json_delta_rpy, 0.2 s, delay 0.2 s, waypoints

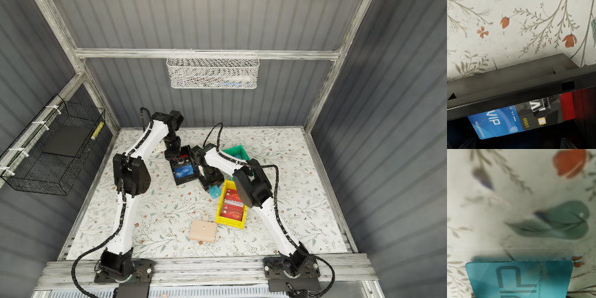R 338 -11 14, -9 -7 -99, 51 -86 1, 53. L 462 167 104, 4 2 -100, 100 9 4, 61. Camera -131 -49 871, 64 -2 -77, -2 -100 0

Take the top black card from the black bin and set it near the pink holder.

{"right": {"position": {"x": 19.2, "y": 15.5, "z": -7.9}, "rotation": {"roll": 3.4, "pitch": -4.9, "yaw": 2.0}, "grip": 0.54}, "left": {"position": {"x": -9.2, "y": 2.6, "z": 1.8}, "rotation": {"roll": 1.0, "pitch": 0.0, "yaw": -13.4}, "grip": 0.58}}
